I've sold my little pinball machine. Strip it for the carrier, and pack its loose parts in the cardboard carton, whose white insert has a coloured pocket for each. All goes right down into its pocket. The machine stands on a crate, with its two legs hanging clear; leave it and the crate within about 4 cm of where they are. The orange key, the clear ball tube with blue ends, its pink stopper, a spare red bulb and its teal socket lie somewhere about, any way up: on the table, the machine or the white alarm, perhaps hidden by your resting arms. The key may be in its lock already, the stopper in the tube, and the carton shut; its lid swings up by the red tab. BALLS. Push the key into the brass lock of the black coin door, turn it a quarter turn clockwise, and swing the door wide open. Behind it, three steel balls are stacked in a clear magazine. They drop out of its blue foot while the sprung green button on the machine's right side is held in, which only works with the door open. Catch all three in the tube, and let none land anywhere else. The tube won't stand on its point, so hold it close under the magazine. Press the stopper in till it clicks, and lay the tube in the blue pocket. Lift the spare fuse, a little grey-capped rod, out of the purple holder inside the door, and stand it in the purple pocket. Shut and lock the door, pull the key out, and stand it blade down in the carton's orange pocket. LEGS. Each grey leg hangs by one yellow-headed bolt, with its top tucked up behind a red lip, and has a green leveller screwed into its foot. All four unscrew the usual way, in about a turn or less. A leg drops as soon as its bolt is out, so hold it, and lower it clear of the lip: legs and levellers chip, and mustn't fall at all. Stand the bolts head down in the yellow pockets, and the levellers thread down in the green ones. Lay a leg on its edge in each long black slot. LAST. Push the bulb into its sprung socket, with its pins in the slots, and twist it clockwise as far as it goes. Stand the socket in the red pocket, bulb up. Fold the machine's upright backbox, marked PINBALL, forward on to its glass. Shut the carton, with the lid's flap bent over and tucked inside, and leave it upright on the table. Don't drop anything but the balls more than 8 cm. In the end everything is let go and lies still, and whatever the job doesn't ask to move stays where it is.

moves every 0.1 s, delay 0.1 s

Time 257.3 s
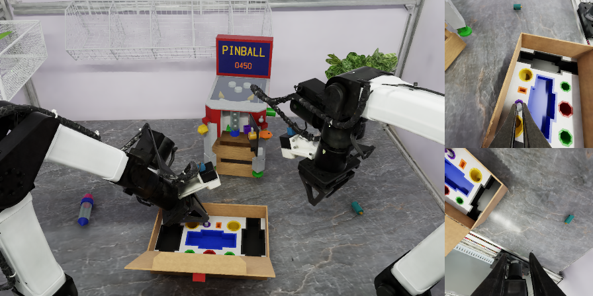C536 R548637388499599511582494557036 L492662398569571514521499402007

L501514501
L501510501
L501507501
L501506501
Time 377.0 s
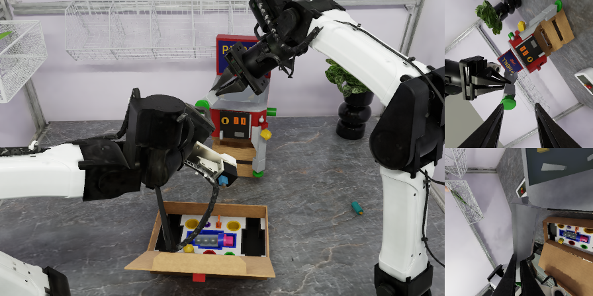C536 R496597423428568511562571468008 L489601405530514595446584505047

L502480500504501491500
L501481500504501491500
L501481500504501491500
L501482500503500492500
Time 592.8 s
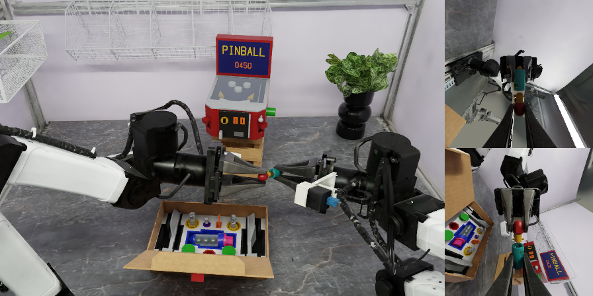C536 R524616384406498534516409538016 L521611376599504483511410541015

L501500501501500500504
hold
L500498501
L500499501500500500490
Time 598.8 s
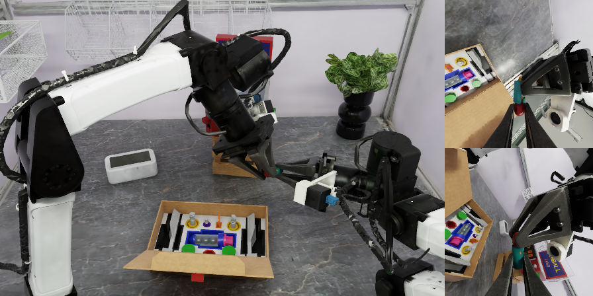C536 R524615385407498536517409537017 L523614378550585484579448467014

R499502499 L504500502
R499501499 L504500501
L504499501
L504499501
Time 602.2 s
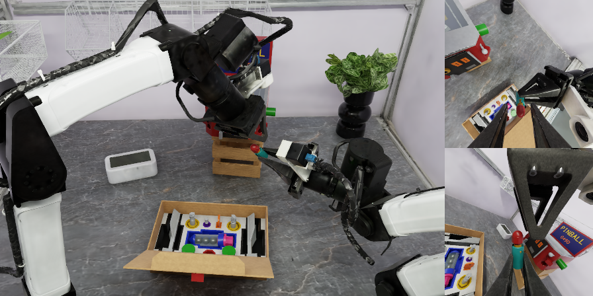C536 R519617401416488553550444566017 L519609400549582530574479437034

R498493509495503506490 L494507498499500504500
R499492506498502505490 L494507497498500504500
R500491504500501503490 L495506497498500503500
R500491503501501503490 L496505497498500503500
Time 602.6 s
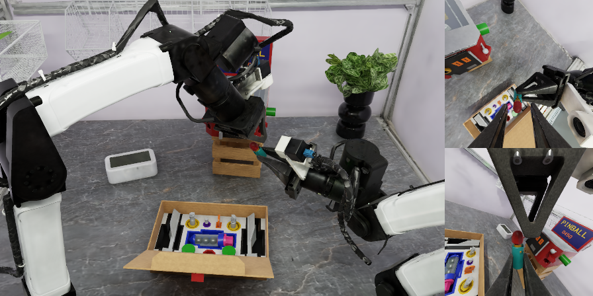C536 R519618403418488556554451568017 L518609401548583530575480437034

R499493503 L497504498
R499493503 L498503498
R499494503
R499495502
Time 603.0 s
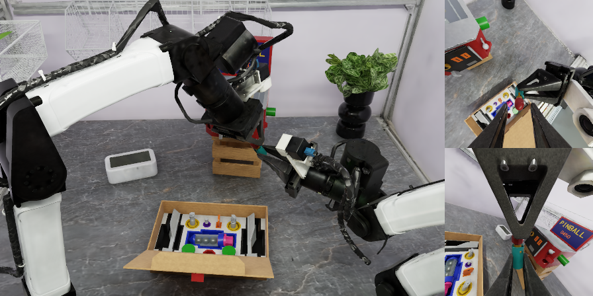C536 R519617403418487556555451568017 L517610400546584529575480437034

R499496502
R500498501
hold
hold
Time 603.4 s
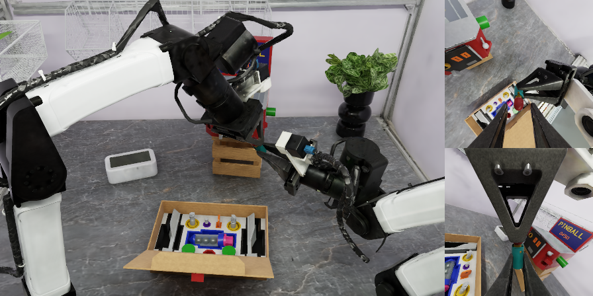C536 R519616404419486556555451568017 L517611400546584529575481437034

hold
L502503502
L503505503
L504507503
L506507504
L508508505
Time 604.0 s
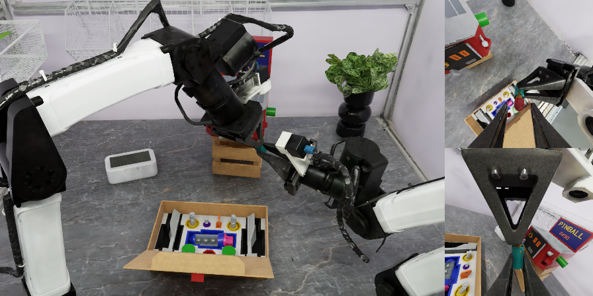C536 R519616404419486556555451568017 L517612400545585528575481437034

L509507506
L509508506
L510508507
L509507507
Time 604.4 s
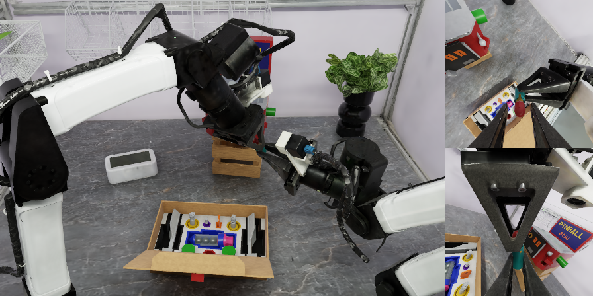C536 R519616404419486556555451568017 L518614400545585528575481437034

L508505506
L506503505
L505501504
L505501504
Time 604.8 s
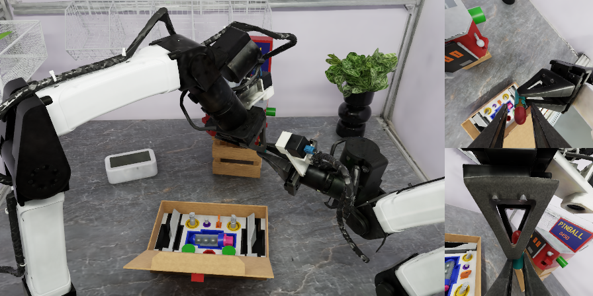C536 R519616404419486556555451568017 L518615401545585528575481437034

L504502503
L503502502
hold
hold
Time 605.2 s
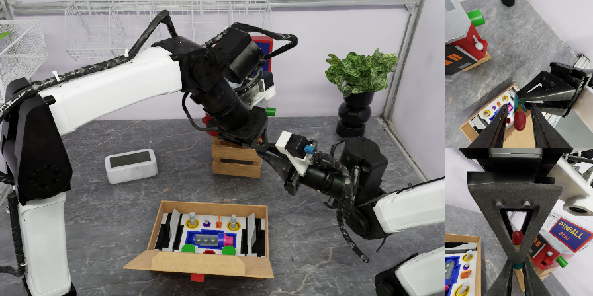C536 R519616404419486556555451568017 L520616402546584528575481437034

hold
hold
L500499499500500500475
L500500499500500500475
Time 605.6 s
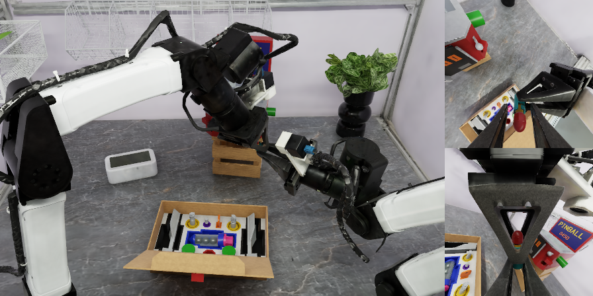C536 R519616404419486556555451568017 L520616402546584529575481437028

L499500500500499500488
L499500500500499501493
L499500500500499501493
L499500500500499501493
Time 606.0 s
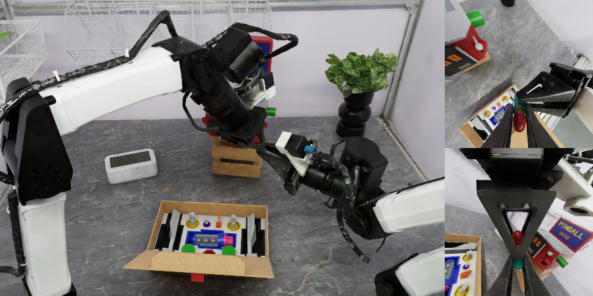C536 R519616404419486556555451568017 L520616402546584529575480437017

hold
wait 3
R500500500500500500514
R500500500500500500514
R500500500500500500511
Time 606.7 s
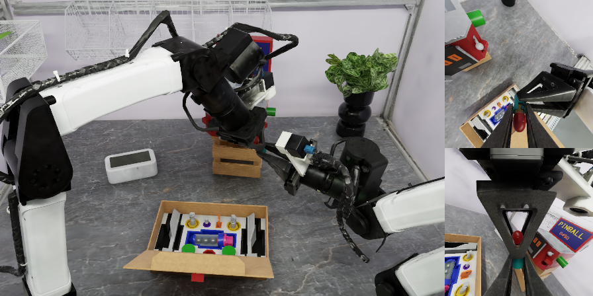C536 R519616404419486556555451568029 L519616402544585530576482438017

L501496499
L502494498500502497490
L503494498500502497490
R505501498 L502496498500502497490
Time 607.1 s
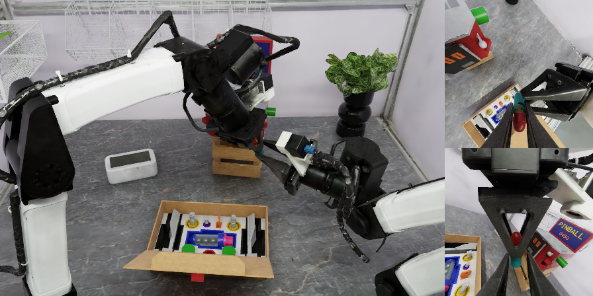C536 R519616404419486556555451568029 L519617403543585530577483438017

R511502496500501499500 L502496499
R522501502498501500500 L502496499
R531503509494501500500 L501496499
R527502523491501501495 L493507492497497503490
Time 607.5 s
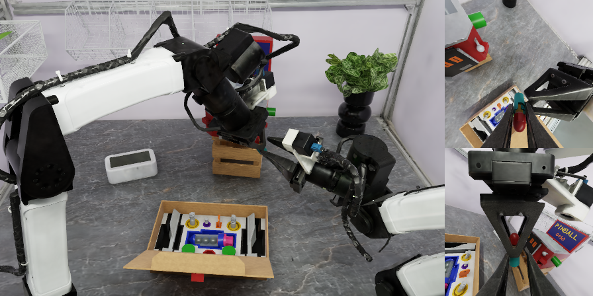C536 R523613404419484557556450566029 L520616403546584530576481438017

R515500531489499502495 L486516486494494506490
R504496536488496503500 L481523483492490508490
R501499525490496503500 L484518486494492506490
R504499525490498503500 L484517488494490507490
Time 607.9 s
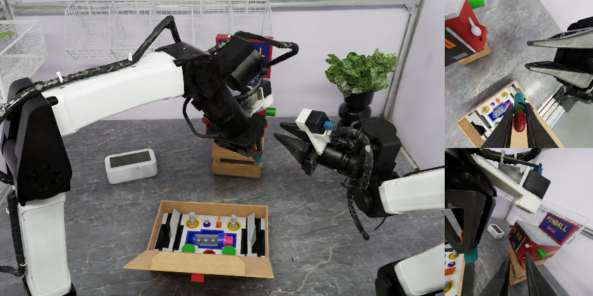C536 R529611415421487560559457568025 L518620399541587526579481441017

R504494527492498504495 L483517488494489507490
R506492539490499504495 L480522485493487508490
R505499529491500503500 L482518488495490507490
R505500528490500503500 L482517488494489507490
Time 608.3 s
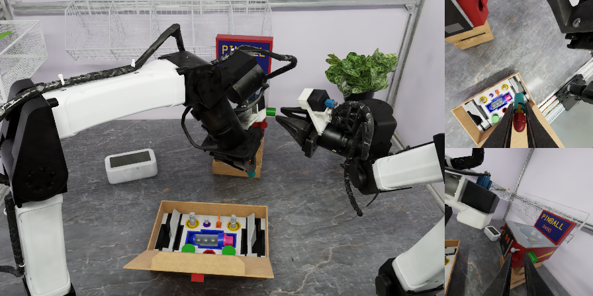C536 R531607425421487560560463571021 L514626395534591523584482449017

R505500531489500503500 L481517488494488508490
R507498542487500503500 L479522484493487509490
R506503531489500502500 L482518487495490508490
R506505530488500502492 L481518487495490508490
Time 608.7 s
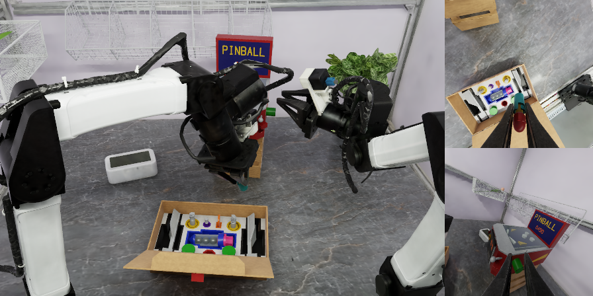C536 R532603436422488561561468572021 L511631392526595519589484458017

R506506532487500503492 L480518487494488508490
R508502542486501503495 L477523484493487510490
R507506532488501503500 L481517487495490508490
R506507531487500503500 L480518487495490509490
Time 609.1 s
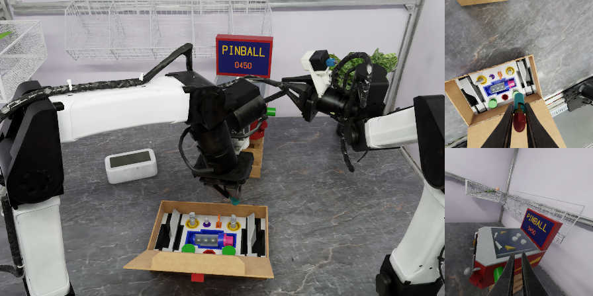C536 R534599447422490562563475574013 L506638387518597514594487469017

R506507534486500503500 L479519487494489509490
R508502543486501503500 L476524484493487511490
R508507532488501503500 L480518487495490509490
R507509532487501503494 L480518486494490509490
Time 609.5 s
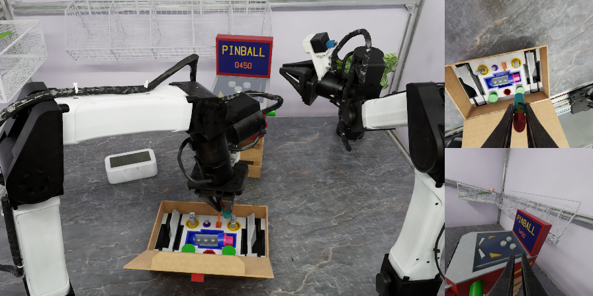C536 R536595458423491563564482575013 L503643384511599509597491478017

R507510535485500503494 L479520485493489510490
R508506541486501503500 L477524482492489511490
R508509533487501503500 L481520485494491509490
R507513527487501502496 L484521486495493507490
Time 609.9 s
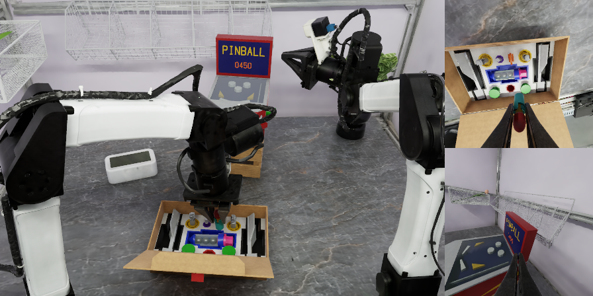C536 R537592467423493564564488576004 L500647381506600506599495486017

R505514525487500502500 L486522489496494505490
R506513525488501502500 L488523491497495504490
R506514522489501502500 L491518493499496502490
R506516519490501502500 L494513495500497501490
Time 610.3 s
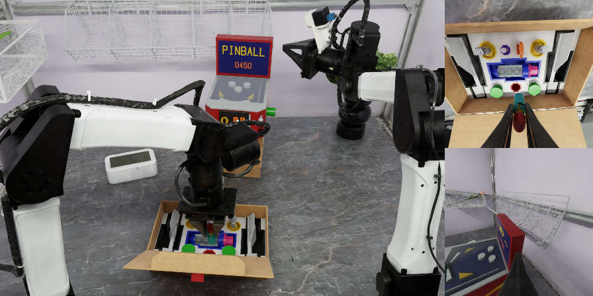C536 R538590474424495564565493576000 L496654379502600502600498491017

R505516517491500501500 L495510496
R505515516492500501500 L495509496500498500490
R504515515492501501500 L495509496
R504515514492501501500 L494509495500497501490
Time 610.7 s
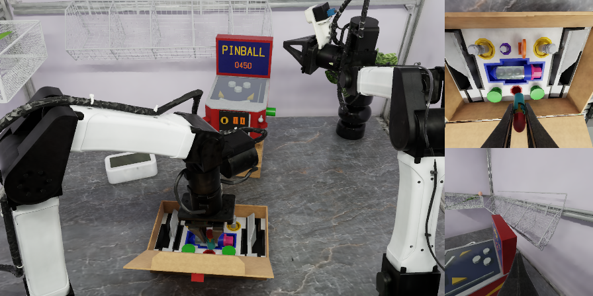C536 R539589478424497565565497576000 L496658378503600502600497492017

R504515514492501501500 L494508496
R504516512493501501500 L494506496
R504517510494501500500 L494503496
R504518508494501500500 L494502496
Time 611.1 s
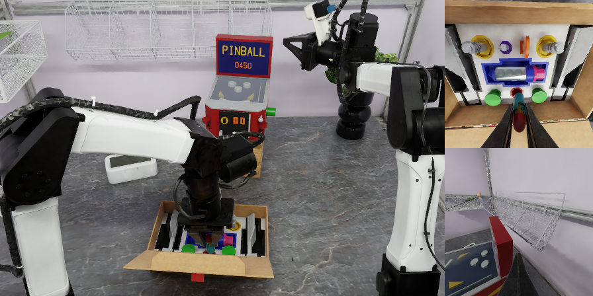C536 R539589479424497565565499576000 L496659378503600502600497494017

R504517508495501500500 L494501496
R504516508495501500500 L493502496
R504516508496501500500 L493502495
R503515506496500500500 L493502496
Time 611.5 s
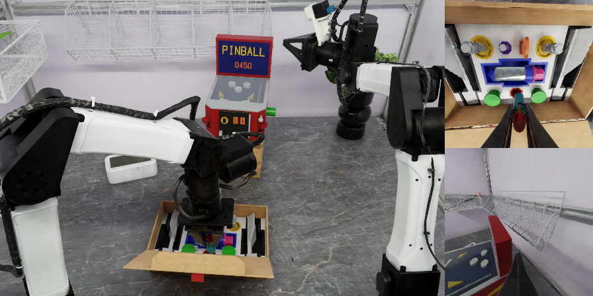C536 R539590480424498565565500576000 L496660378504600502600496494017

R502510504 L495501498
R500504501 L495500499
L496500500
R499498499 L496500500
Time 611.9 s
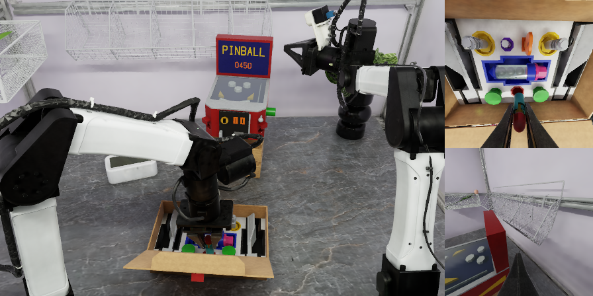C536 R540594482424501565565503576000 L495660377503600502600497495017

R499498499 L497500500
R499498499
R500498499
R500498499
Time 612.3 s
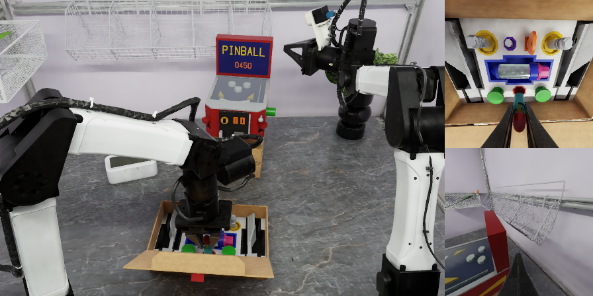C536 R540594481424501565565503576000 L494660377502600502600498495017

R500498500
hold
hold
hold
hold
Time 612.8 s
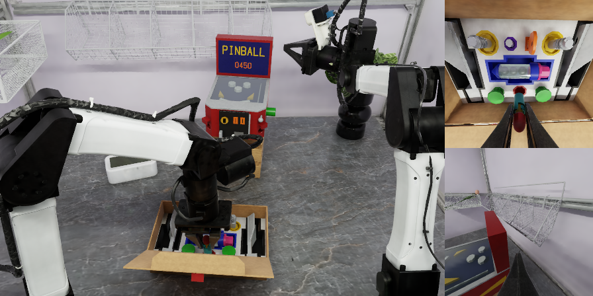C536 R540593481424501565565503576000 L494660377502600502600499495017

hold
R491500504 L501502500
R481499509 L501503499499501501490
R475500514 L502504500
R471504517 L502505500
R473508513497500500500 L502505500
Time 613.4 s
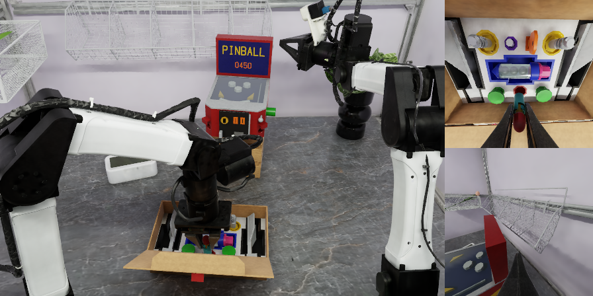C536 R536591484423498564564501577000 L494660377501600502600499495017

R478510509496502500500 L502505500
R485505494496503499500 L502505500
R489499482496505499500 L502505500
R491498471495505497500 L502505500
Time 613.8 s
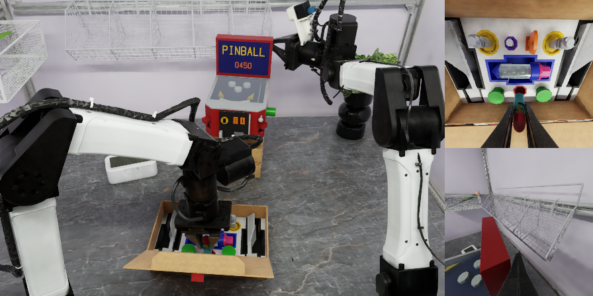C536 R530593486423500564564502577000 L494660377501600502600499495017

R490492460496505495500 L502504500
R486489454496503493500 L502503500
R482494451495501491500 L502501500
R482504453492500489500 L502500501
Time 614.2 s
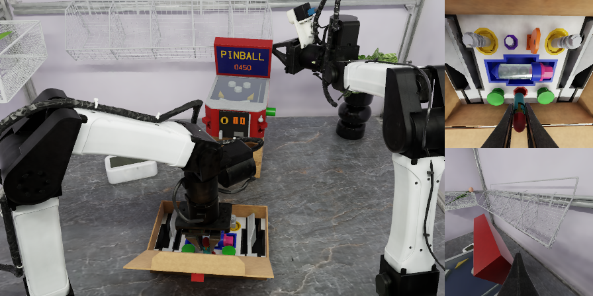C536 R530592478429507570571504571000 L494661377500600501600500495017

R484515455489501487500 L502499501
R486525459486501485500
R488530464485502485500
R491530469486501486500
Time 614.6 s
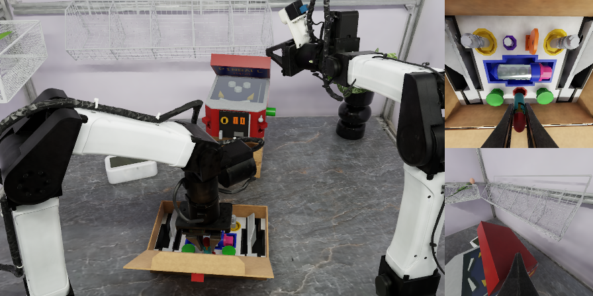C536 R527592467432519571572502569000 L494661377500600501600500494017

R494529474487501487500
R496526477489501489500
R497521480491501490500
R498515482493501491500
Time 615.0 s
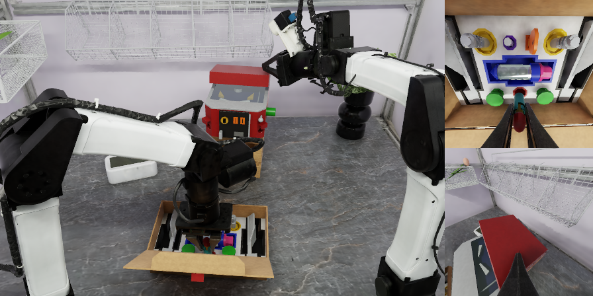C536 R525599461435534568573502568000 L494661377500600501600500494017

R498510483494501492500
R498507484496501493500
R498503485497501493500
R498504485497500493500
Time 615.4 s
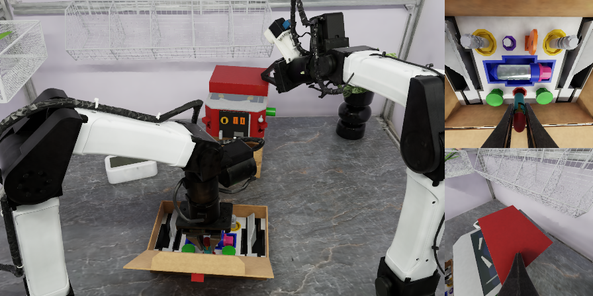C536 R524603459439542567574502567000 L494661377501600501600499494017

R499503487497500495500
R499503488497500496500
R499503489498499497500
R499503489498499497500
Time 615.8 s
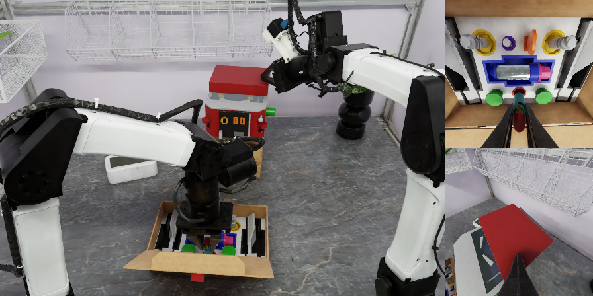C536 R524603458440544567575501566000 L495661377501600501600499494017

R499503489498499497500
R499503489498499497500
R499503490498499497500
R499503494
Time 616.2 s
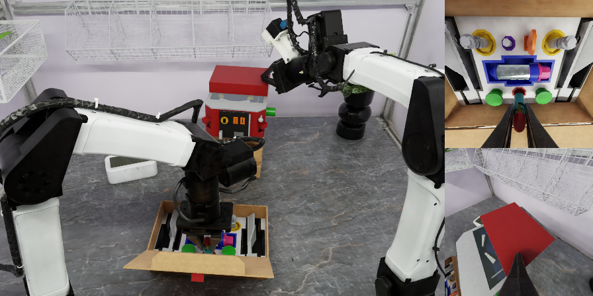C536 R524603457441546566575501567000 L495661377501600501600499494017

R500503497
R500502499
R500502500
R500502500
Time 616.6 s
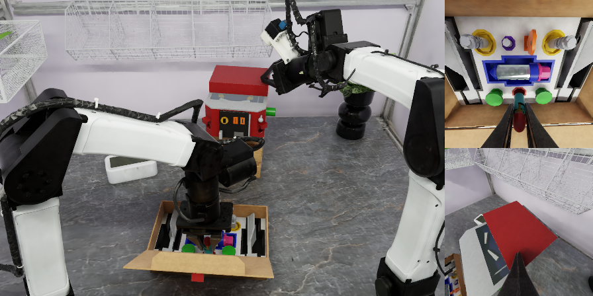C536 R524603455441547566574500567000 L495661377501600501600499494017

R500502500
R500502500
R500502500
R500502500
R500502500
R500502500
R500502500
R500502500
R500502500
R500502500
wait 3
R500502500 L500503500499500501490
R500502500 L500504500
L500506500498500502490
L500506499499500502490
L501506499499500502490
L500507499499500503490
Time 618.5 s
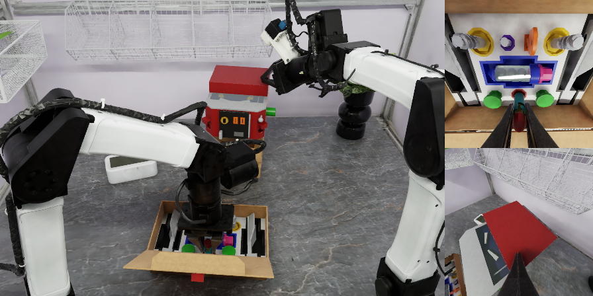C536 R524603455441547566574500567000 L495662377499600500600501494017

L500509500
L500512500
L500500500500500500490
hold
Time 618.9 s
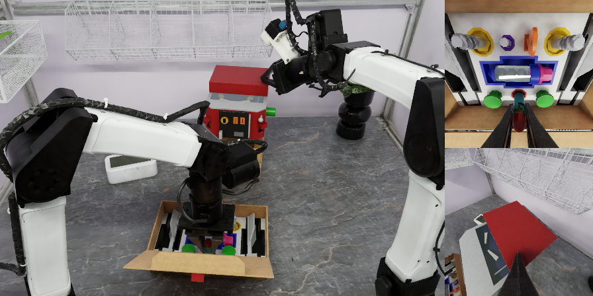C536 R524603455441547566574500567000 L495662377498600499600502494017

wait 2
L499494500502500497490
L498487499504500495490
L498487499503500495490
L498489499503500496490
L498497499
L498504499500500501490
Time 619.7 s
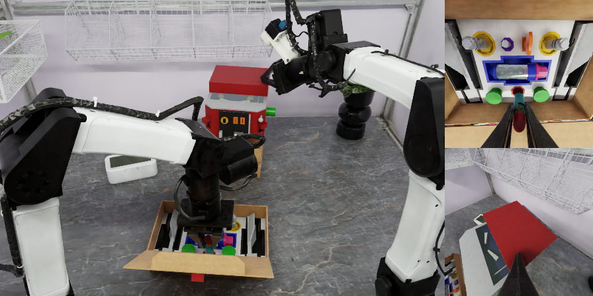C536 R524603455441547566574500567000 L495660377501600501600499494017

L497504499
L498503499
L498503499
L497503499
L497503499
L498503499
L498503499
L498503499
L498503499
L498502499
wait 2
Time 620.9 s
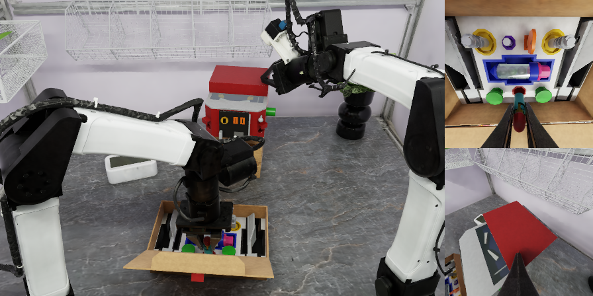C536 R524603455441547566574500567000 L494660377501600501600499494017

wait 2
L500502501
L500504501500500501490
L500506501499500502490
L501507501
L501507501499500502490
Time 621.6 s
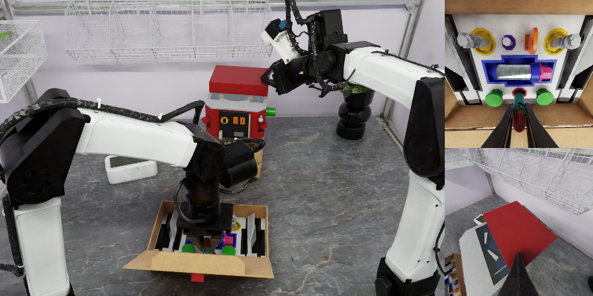C536 R524603455441547566574500567000 L494662377499600500600501494017

L502506501499500502490
L500500500500500500490
hold
hold
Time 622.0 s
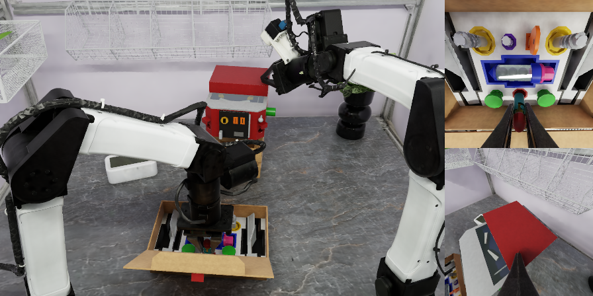C536 R524603455441547566574500567000 L494662376499600500600501494017

hold
L500494501501499498490
L499487503503499496490
L499487503503499496490
L499488503502499496490
L500492503501499497490
L500497503500499499490
L501497502
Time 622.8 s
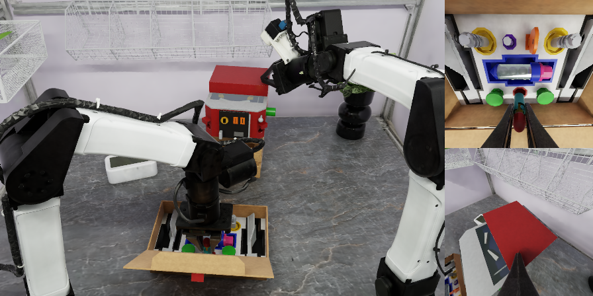C536 R524603455441547566574500567000 L494661377500600501600500494017

L501497502
L501497502
L501497502
L501497502
L501497502
L501497502
L501497502
L501497502
L501497501
L501498500
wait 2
